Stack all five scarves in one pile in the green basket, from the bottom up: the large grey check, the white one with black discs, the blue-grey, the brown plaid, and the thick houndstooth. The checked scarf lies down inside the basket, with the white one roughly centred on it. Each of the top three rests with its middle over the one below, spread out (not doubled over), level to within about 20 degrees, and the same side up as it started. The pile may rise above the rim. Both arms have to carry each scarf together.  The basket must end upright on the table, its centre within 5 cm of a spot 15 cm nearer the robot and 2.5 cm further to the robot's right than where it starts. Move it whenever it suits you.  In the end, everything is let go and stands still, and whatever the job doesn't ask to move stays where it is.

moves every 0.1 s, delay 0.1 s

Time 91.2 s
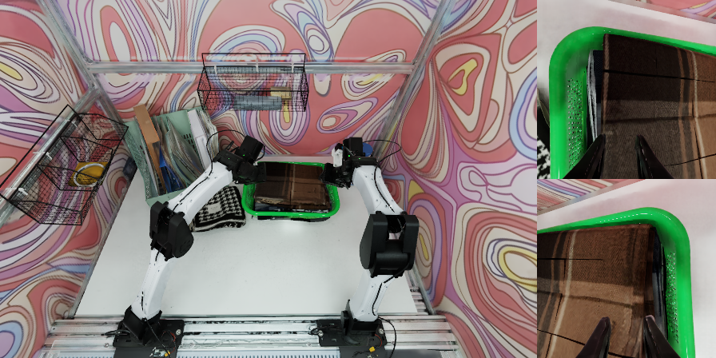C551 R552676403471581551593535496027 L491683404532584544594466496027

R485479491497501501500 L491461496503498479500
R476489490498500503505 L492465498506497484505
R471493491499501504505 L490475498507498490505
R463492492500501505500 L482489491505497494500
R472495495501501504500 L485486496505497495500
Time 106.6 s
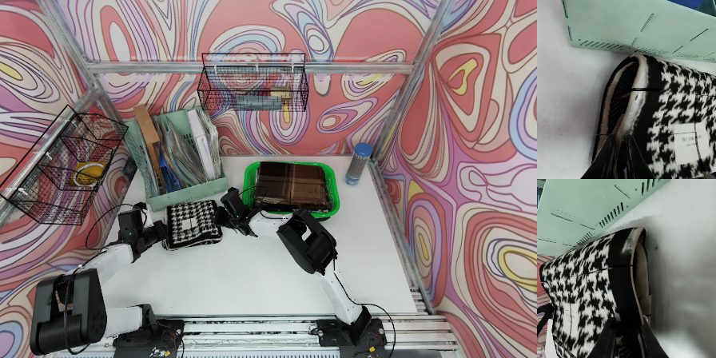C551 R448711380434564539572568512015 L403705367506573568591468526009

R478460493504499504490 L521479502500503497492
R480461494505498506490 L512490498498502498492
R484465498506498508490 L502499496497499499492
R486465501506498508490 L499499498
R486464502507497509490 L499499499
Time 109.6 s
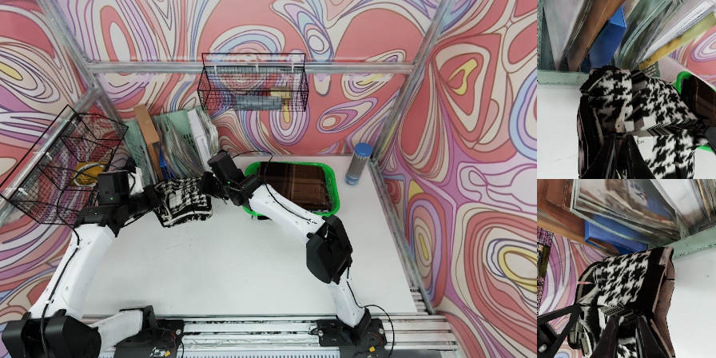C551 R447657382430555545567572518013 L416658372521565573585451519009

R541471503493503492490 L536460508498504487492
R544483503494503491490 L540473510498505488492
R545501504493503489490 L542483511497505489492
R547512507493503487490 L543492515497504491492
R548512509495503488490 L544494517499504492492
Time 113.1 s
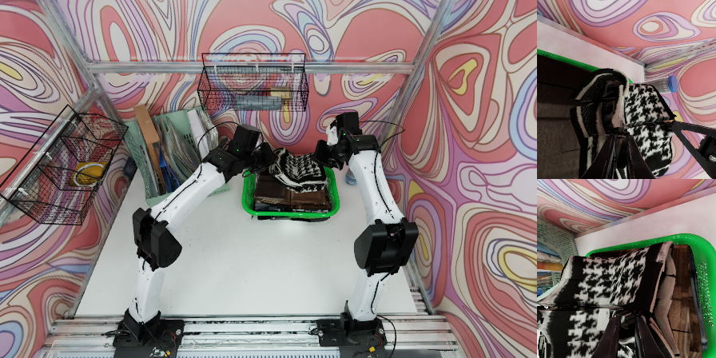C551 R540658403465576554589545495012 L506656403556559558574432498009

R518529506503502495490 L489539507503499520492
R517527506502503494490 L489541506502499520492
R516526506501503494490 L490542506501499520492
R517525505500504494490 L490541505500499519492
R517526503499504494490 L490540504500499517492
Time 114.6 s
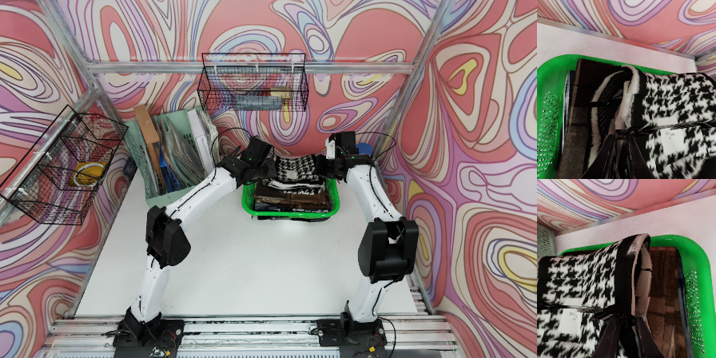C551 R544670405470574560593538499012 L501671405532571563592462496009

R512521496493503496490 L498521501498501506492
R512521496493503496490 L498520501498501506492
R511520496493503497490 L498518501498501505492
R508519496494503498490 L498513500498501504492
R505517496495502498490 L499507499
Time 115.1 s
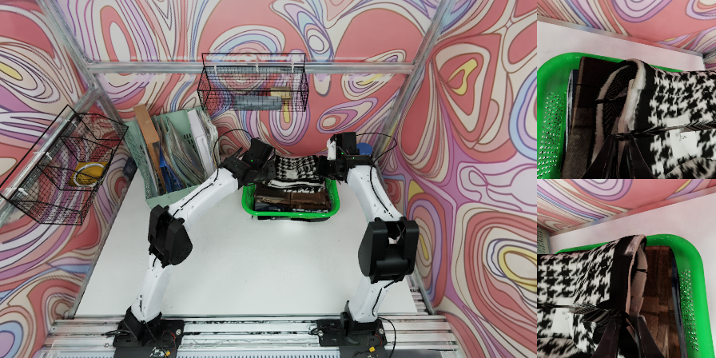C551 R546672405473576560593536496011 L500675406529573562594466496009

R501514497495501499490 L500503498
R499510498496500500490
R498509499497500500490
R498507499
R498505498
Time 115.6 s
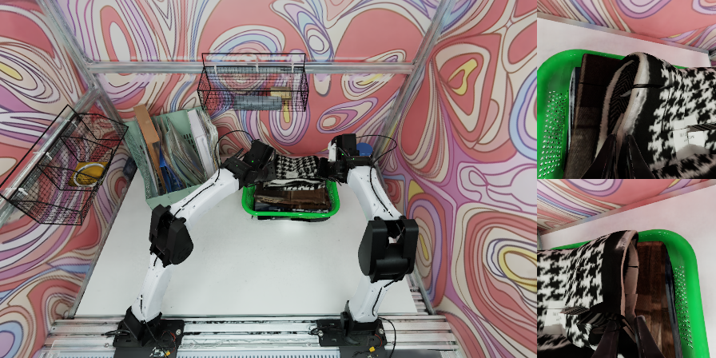C551 R547674405475577558594534494011 L500676406528574561594467496009

R498503498
R498502498
R498501499
hold
hold
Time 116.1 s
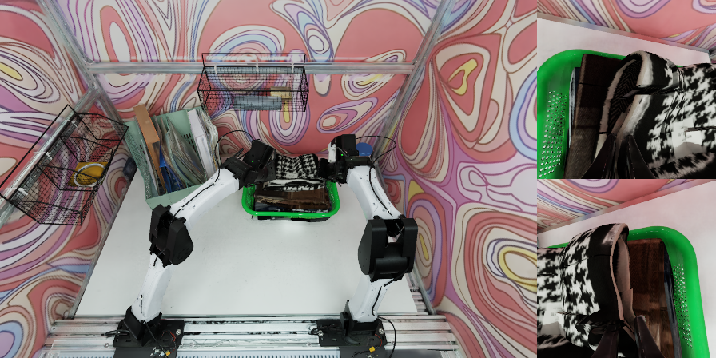C551 R548675404476578557594534493011 L500676406528574561594467496009

hold
hold
hold
R500499500500500501517 L500498500500499499520
R500499500500500501517 L500498500500499499520
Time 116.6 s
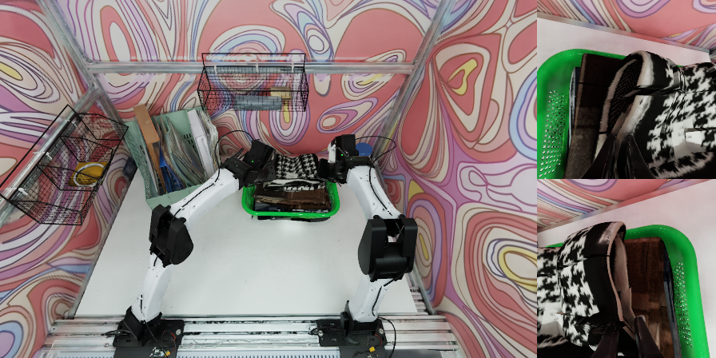C551 R548675404476579557594534493013 L500677406528574561595468496012

R499499500500499500514 L500498500500499499516
R498495502 L501498501
R499493504503499501500 L500498501
R500492504503500501500 L500498501
R500479500503500501500 L498485498
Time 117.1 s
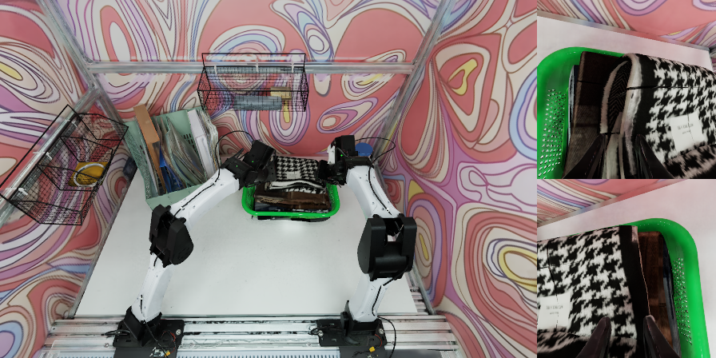C551 R548677403476580554594534493027 L500677405529574560594467495027

R501466497503500501500 L496472494501499497500
R502454496503500501500 L497460494501499490500
R502448495503500500500 L497453493500499483500
R509451490 L492445491500499477500
R515456486 L486441489500499473500
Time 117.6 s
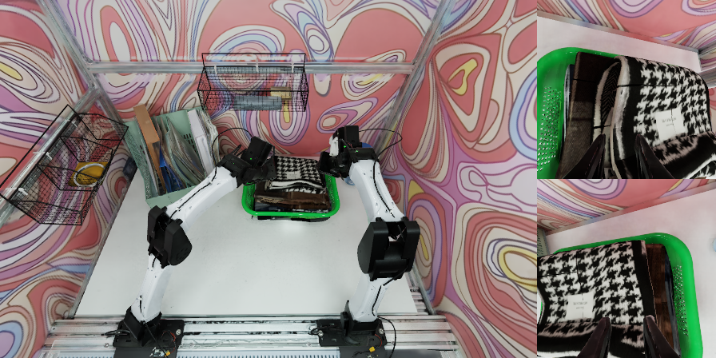C551 R547662404475577558594534495027 L501668402537572559591458495027

R519471484498500500508 L480452492501498479507
R517482484497500500508 L483464496502498485507
R512493485497499500500 L490477497502500491500
R509493488 L494487496501500495500
R508488491 L492490496500500497500
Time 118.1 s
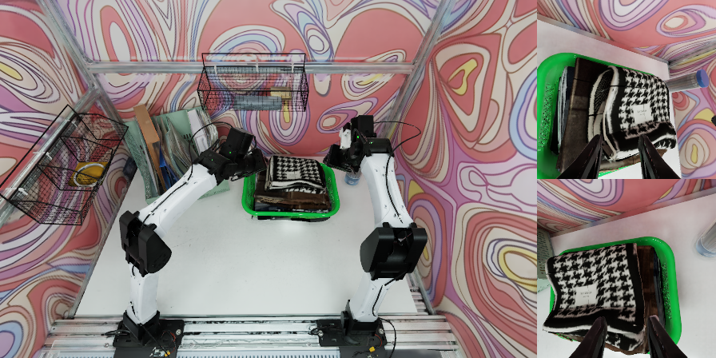C551 R553657400475579555594534493034 L495657399546566559583445497033

R508485492 L489487497501499497500
R508483493 L487484497502499497500
R508482493 L485483496502499497500
R506482494503500501500 L488485498502499497500
R504483495503500501500 L491487499502499497500
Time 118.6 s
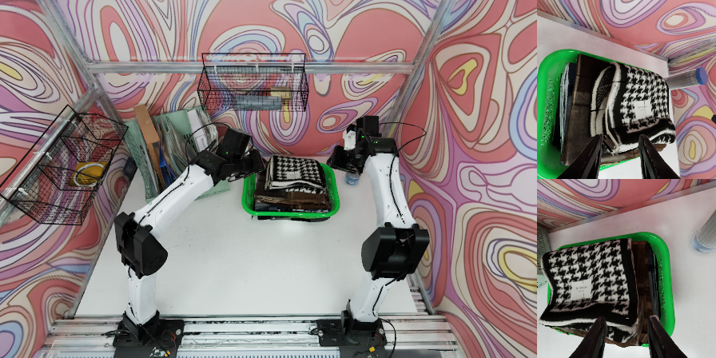C551 R556656399475580554594534493034 L493656398547566559583444497034

R502484495504500501500 L493490500
R501486496503500500500 L494492501
R501486496503500500500 L494490501502499498500
R502487496503500500500 L494489501502499498500
R502487497504501500500 L495489501502499498500
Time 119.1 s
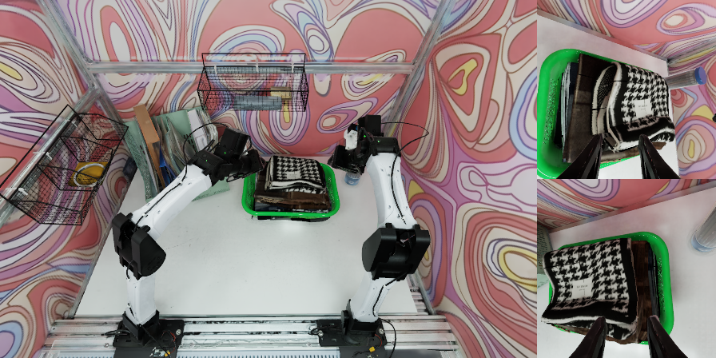C551 R556655398474580554594534493034 L492655398547566559582443497034

R501488497503501500500 L497492501
R500491498 L499496501
R500497500
R500502501 L501503500
R500503501 L501503500
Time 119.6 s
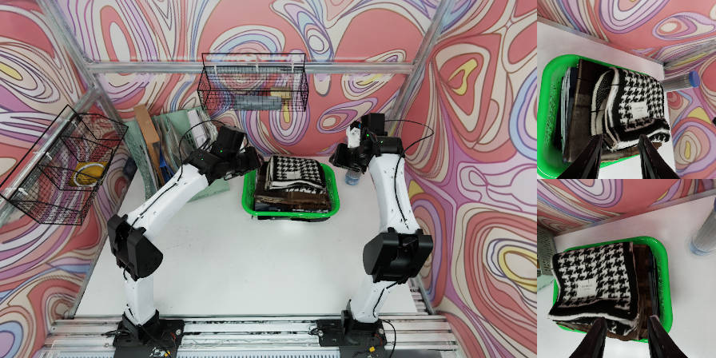C551 R557652397475578557594534494034 L491653398548564560581442496034

R500503501 L500502500
R500503501
R500503501
R500502501
R500502501
R500502501
R500502501
R500502501
R500502501
R500502501
R500502501
R500502501
R500502501
R501502501
R501502501
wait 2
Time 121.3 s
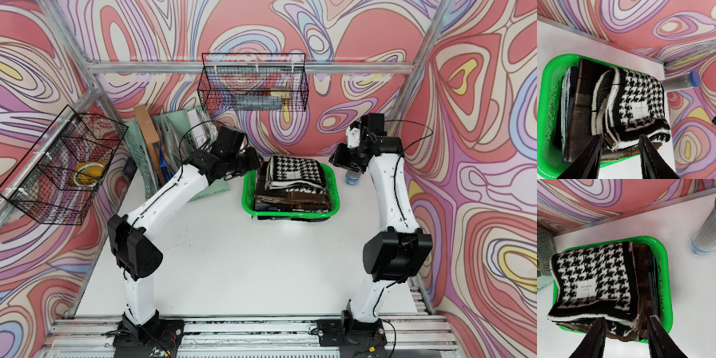C551 R557652398475579557594535494034 L491653398548564560581442497034

done
